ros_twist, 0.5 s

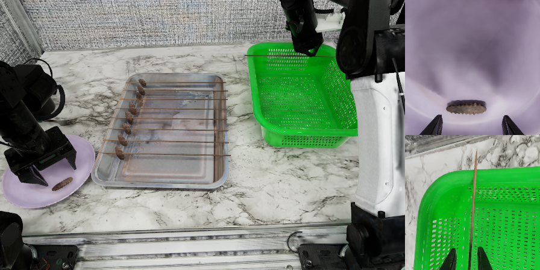R 520 -330 127, 30 -50 -81, -94 0 -34, 19. L 177 287 41, -1 -2 -100, 66 -75 0, 58. Camera -124 -39 500, 66 2 -75, 0 -100 -2

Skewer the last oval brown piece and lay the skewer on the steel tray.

right_twist: {linear: {x: 0.003, y: -0.003, z: -0.002}, angular: {x: 0.00, y: -0.01, z: -0.03}}
right_gripper: {position: 0.018}
left_twist: {linear: {x: 0.001, y: 0.000, z: -0.001}, angular: {x: 0.00, y: 0.00, z: 0.00}}
left_gripper: {position: 0.057}
